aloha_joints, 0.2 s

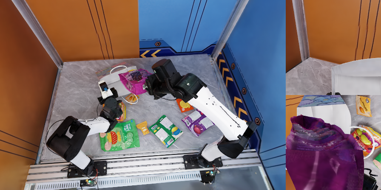R joints 44 88 102 -59 -1 107, 289 -22 336, 51 50 -70, -69 -25 -68, 11. L joints -36 94 35 65 -61 4, 385 208 217, 90 43 5, 43 -90 0, 3. Camera -125 19 954, 51 -3 -86, -7 -100 -1
[-0.622, 1.646, 0.611, 1.126, -1.060, 0.073, 0.03, 0.772, 1.539, 1.789, -1.034, -0.011, 1.876, 0.12]

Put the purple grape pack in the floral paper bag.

[-0.622, 1.646, 0.611, 1.126, -1.059, 0.073, 0.00, 0.837, 1.715, 2.046, -1.241, 0.019, 1.932, 0.09]
